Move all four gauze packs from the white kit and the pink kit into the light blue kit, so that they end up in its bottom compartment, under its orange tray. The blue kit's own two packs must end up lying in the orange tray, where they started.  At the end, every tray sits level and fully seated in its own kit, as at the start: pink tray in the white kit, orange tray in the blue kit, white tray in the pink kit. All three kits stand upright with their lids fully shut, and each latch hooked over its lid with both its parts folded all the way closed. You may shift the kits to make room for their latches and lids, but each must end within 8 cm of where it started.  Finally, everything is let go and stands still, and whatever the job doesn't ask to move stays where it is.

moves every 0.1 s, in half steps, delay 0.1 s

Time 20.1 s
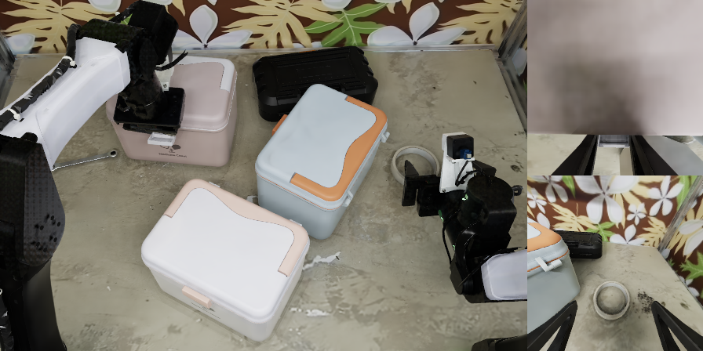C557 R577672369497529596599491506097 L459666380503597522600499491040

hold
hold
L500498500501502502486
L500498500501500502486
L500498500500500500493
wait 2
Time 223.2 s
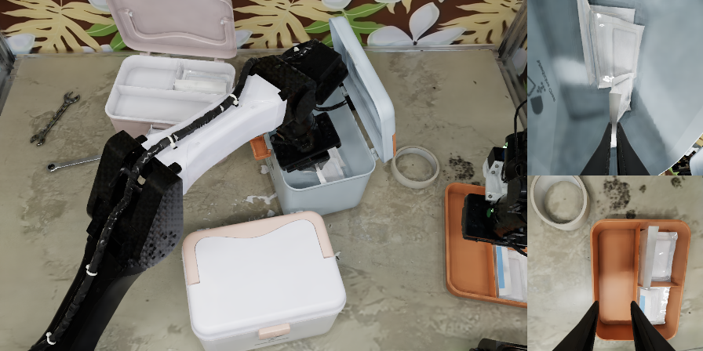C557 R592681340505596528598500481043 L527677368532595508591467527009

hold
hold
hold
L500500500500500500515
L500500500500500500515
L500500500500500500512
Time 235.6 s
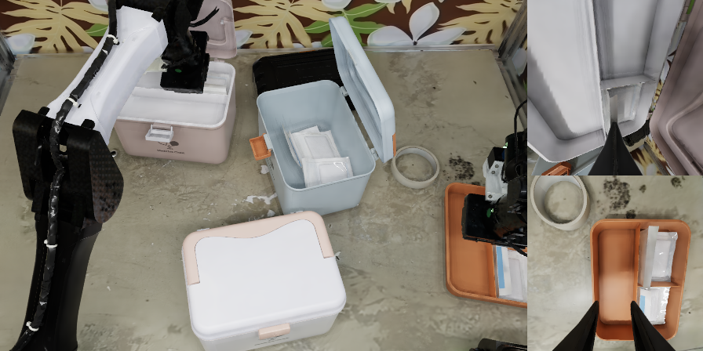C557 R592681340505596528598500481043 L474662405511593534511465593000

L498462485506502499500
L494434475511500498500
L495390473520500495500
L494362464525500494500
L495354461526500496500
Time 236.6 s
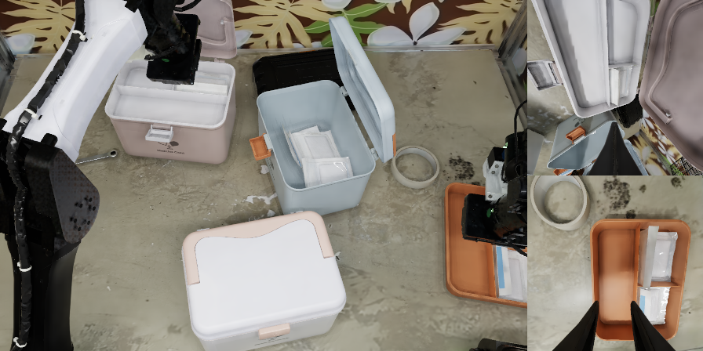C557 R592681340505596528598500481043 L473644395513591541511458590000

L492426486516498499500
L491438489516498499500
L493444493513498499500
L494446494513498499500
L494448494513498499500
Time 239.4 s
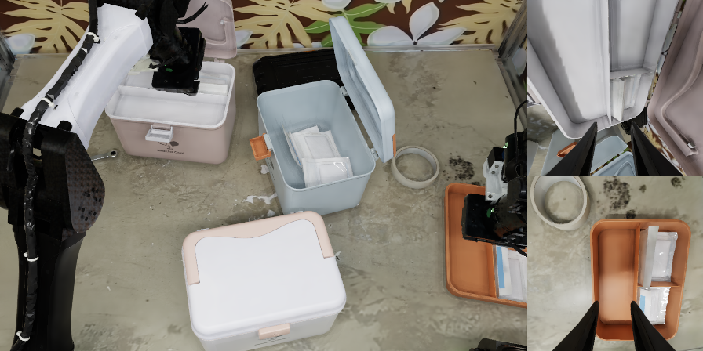C557 R592681340505596528598500481043 L473659401516593534511464593045

L507526531
L504518521
L498516508
L497518507
L498526504
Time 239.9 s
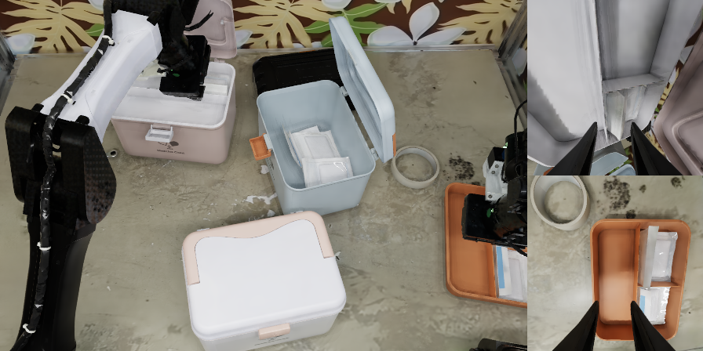C557 R592681340505596528598500481043 L474666404517593532511466593045

L498510504
L500492507506504499500
L496490498
L495490491
L493488485
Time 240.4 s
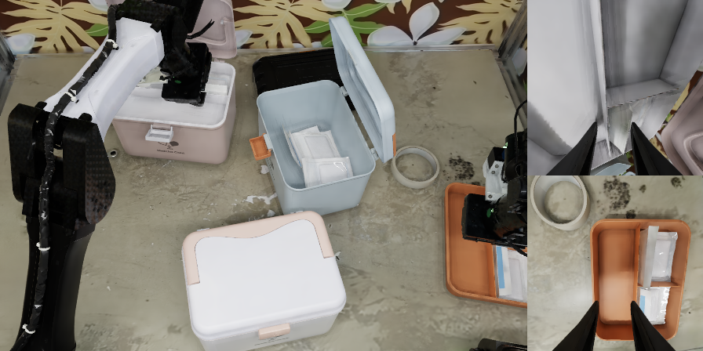C557 R592681340505596528598500481043 L474669405518593533511465593045

L493488481
L494486478
L492484476
L494480478
L495476480
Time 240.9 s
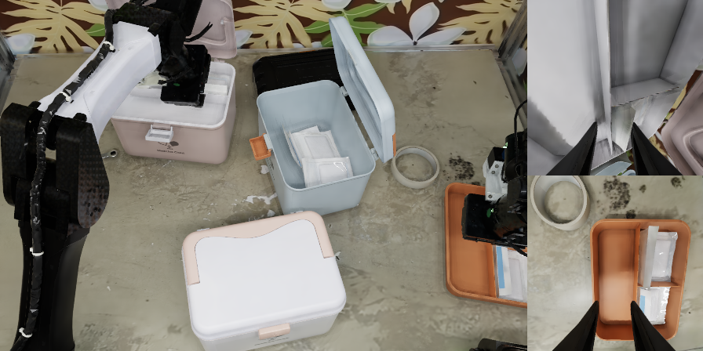C557 R592681340505596528598500481043 L474669403518592534511463592045

L496472486
L496468490
L496468490
L499470494
L498478497
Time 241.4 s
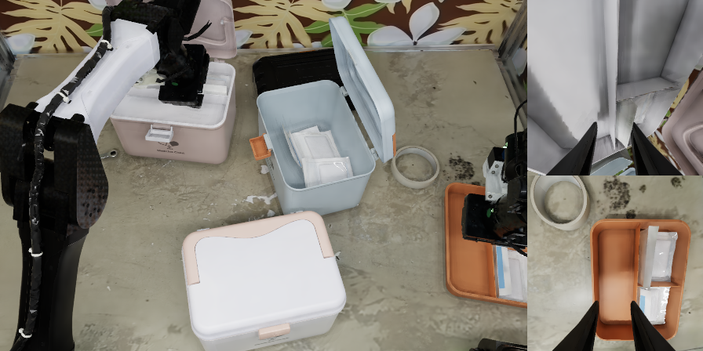C557 R592681340505596528598500481043 L474667402518593533511465593045

L498482497
L499482498
L499482498
L499482498
L499484498
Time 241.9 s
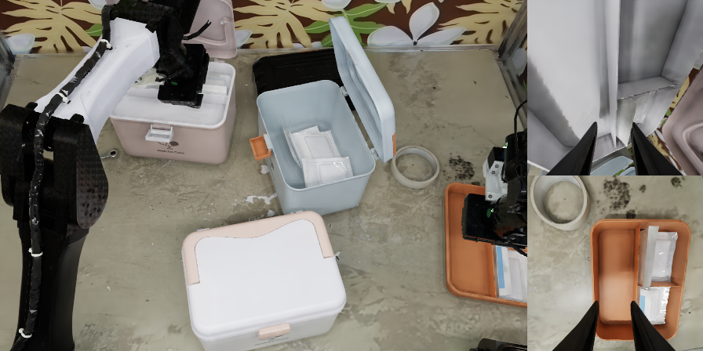C557 R592681340505596528598500481043 L474667402517593532512466593045

L500486500
L500486500
L500486500
L500486500
L500488500
L501488502
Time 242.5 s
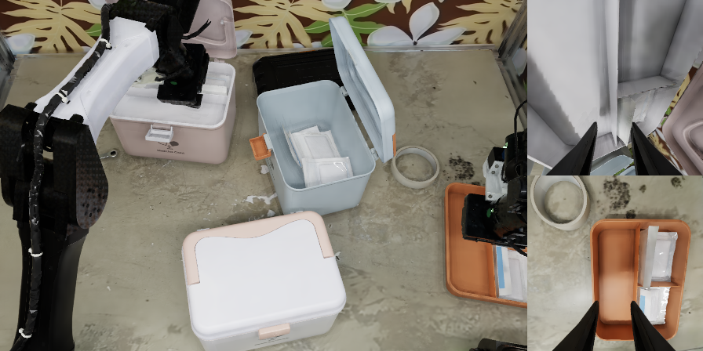C557 R592681340505596528598500481043 L474666401518593532513466593045

L501492502
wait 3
L500508504
L503514508
L503514508
L503514508
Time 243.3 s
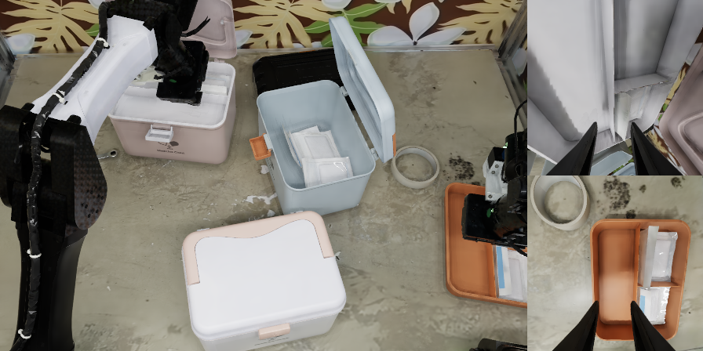C557 R592681340505596528598500481043 L474665402518593533513464593045

L500514500
L500514493
L499514487
L497512480
L498508482
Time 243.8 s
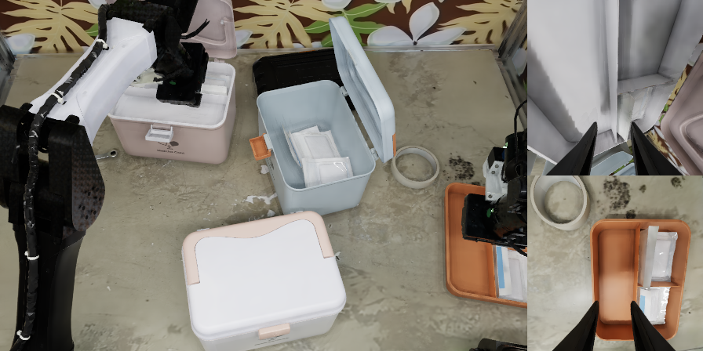C557 R592681340505596528598500481043 L473665400518593533513464593045

L500508481
L502512487
L503516493
L504510502
L504506507
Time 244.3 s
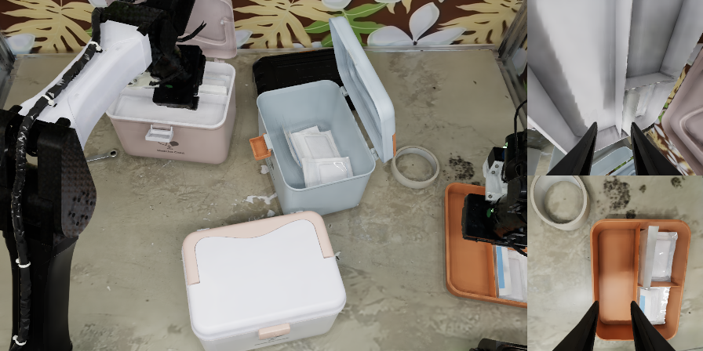C557 R592681340505596528598500481043 L473664399519592534513463592045

L506506513
L506510517
L505530516492498503500
L504552510488498503500
L502564503483498503500
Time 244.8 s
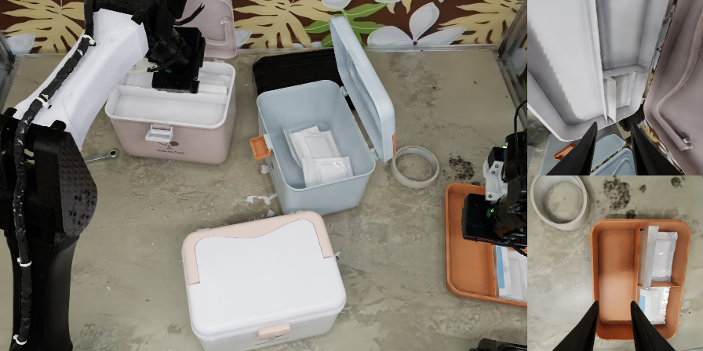C557 R592681340505596528598500481043 L474657402520590539512458590045

L500562500483498503500
L500552500488498503500
L500550500489498502500
L500550500489498502500
L500550500489498502500
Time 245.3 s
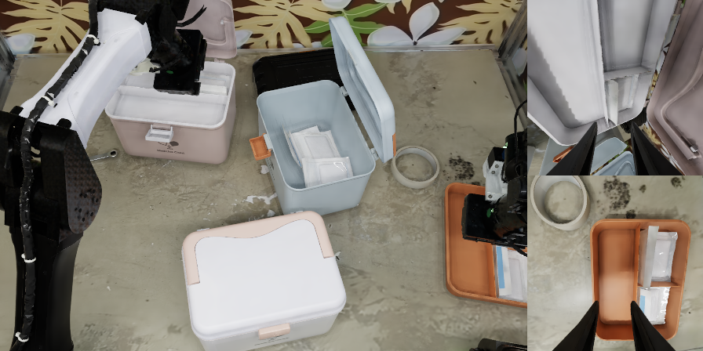C557 R592681340505596528598500481043 L474658402520591537512460591045

L500548500489498502500
L500540500492498503500
L499524498
L499506498
L499496503
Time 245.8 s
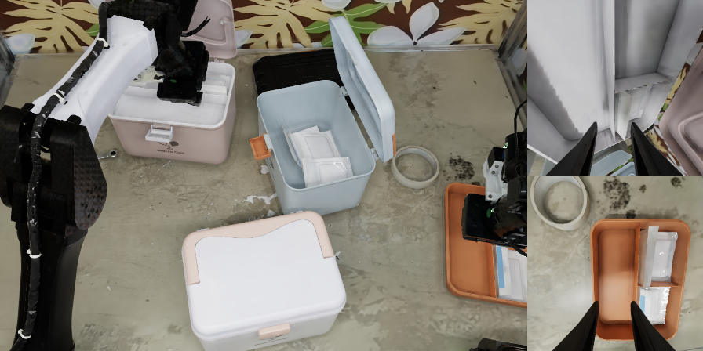C557 R592681340505596528598500481043 L474665401519593533512465593045

L499492503
L500492500
L498494501
L498494501
L498494501
L500494500
L500494500
L500494500
L500494500500500500460
L500494500500500500460
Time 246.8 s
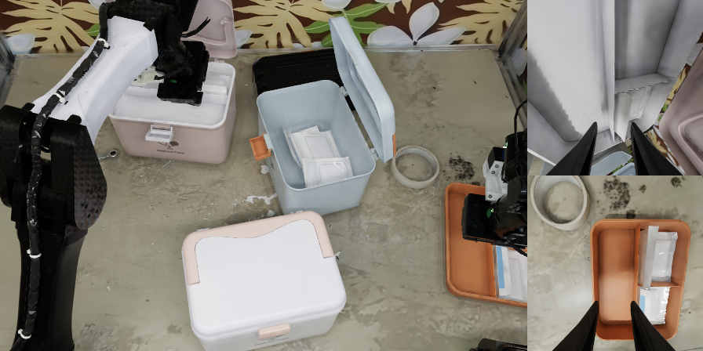C557 R592681340505596528598500481043 L474665402519592534512463592025

L499496498500500500475
L496504490
L496504490
L498504489
L496504490
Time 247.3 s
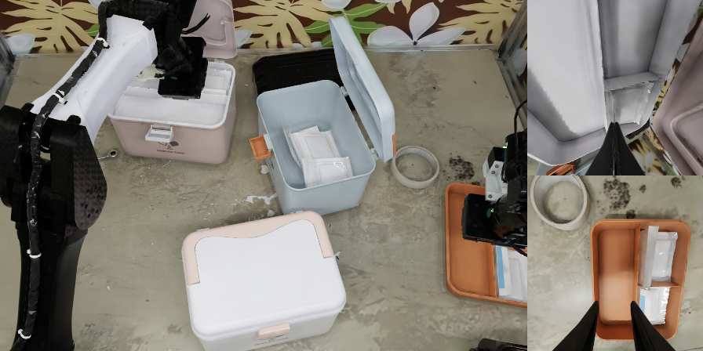C557 R592681340505596528598500481043 L474664403519591536512461592003

L497504492
L497504492
L497504492
L497504492
L497504492
L499502494
L499502494
L499502494
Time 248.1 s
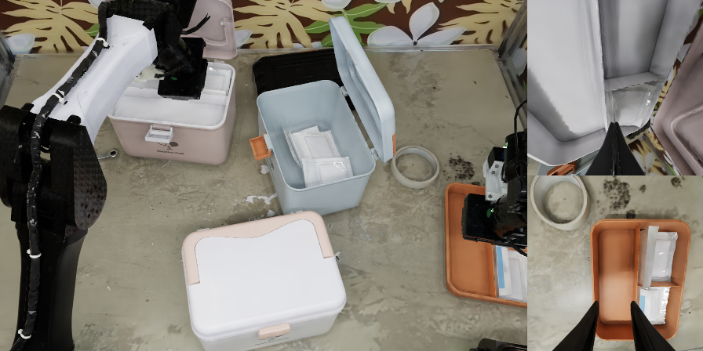C557 R592681340505596528598500481043 L474664403519592536512462592003

L499502494
L500502496
L500502496
hold
hold
hold
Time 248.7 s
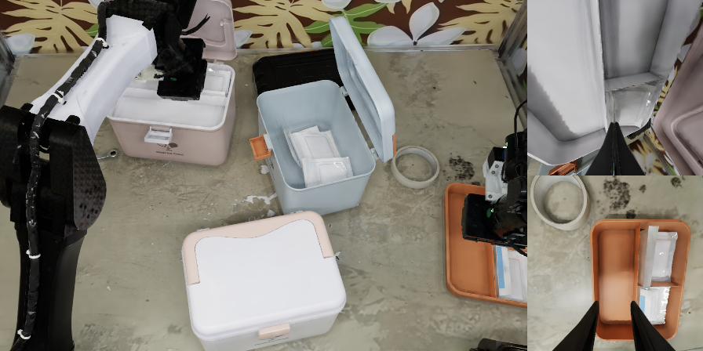C557 R592681340505596528598500481043 L474664402519592535512463592003

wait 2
L499482494499500506498
L495462489501498509498
L496436482503496512498
L497412488512496512498
L501394490520496506498
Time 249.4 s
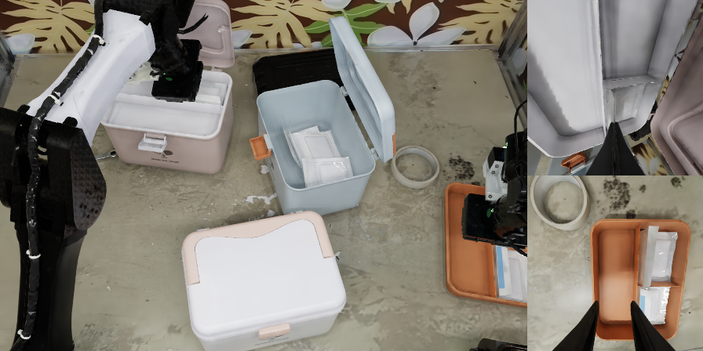C557 R592681340505596528598500481043 L472660398513594530512468594002

L501388486524498501498
L500378481527498498499
L502370487532498494499
L507384496532498494499
L509400504530500495499
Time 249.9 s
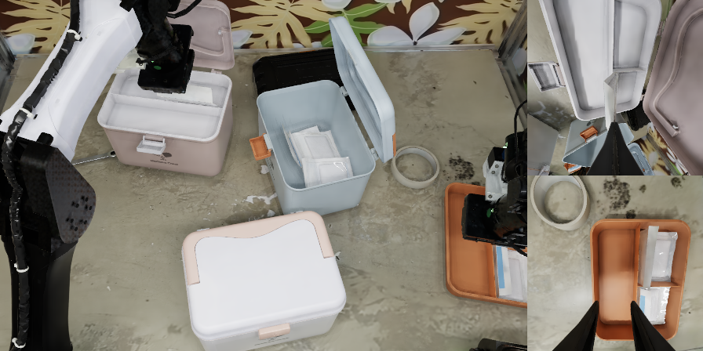C557 R592681340505596528598500481043 L470644389511594533512466593002

L513424518527500495499
L512440528526500496499
L513448532526500496499
L514452534527500495499
L515454535527500495499
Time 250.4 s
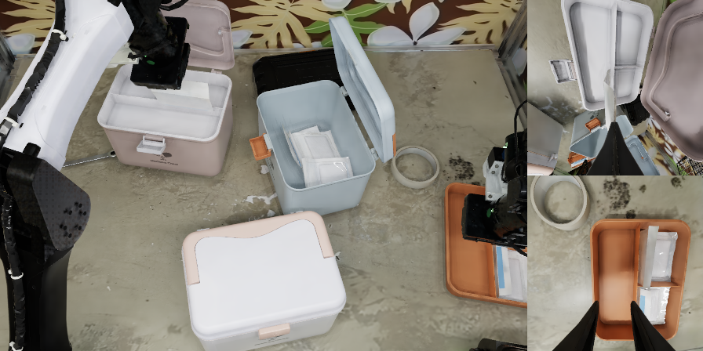C557 R592681340505596528598500481043 L469640386510594533513465593002

L515454535526500493499
L514458534525500494499
L512464530520500495499
L508472524516500495499
L505482516510500496499
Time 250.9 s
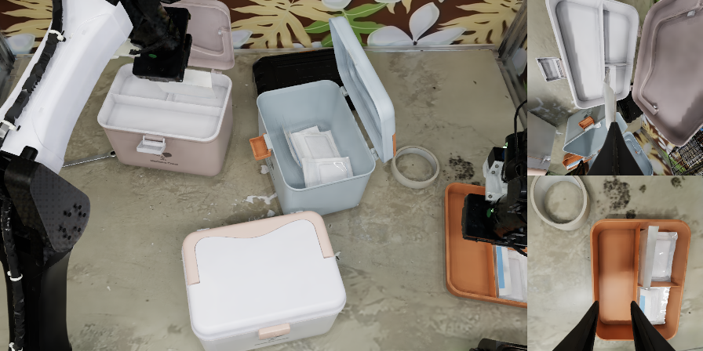C557 R592681340505596528598500481043 L471636390512590542512457589002

L503494508
L502500503
hold
hold
hold
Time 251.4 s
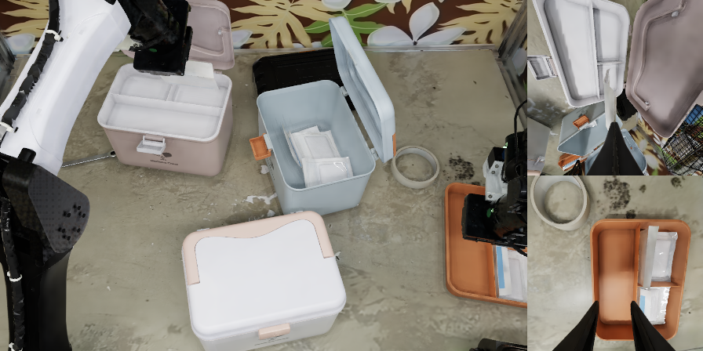C557 R592681340505596528598500481043 L471634391513589545512454588002

hold
L500504500
L500504500
L499506498
L499508498
L499510498
L499510498
L499510498
L500508500
L519504493502514499499
L537498487505530497499
L553492479509544495499
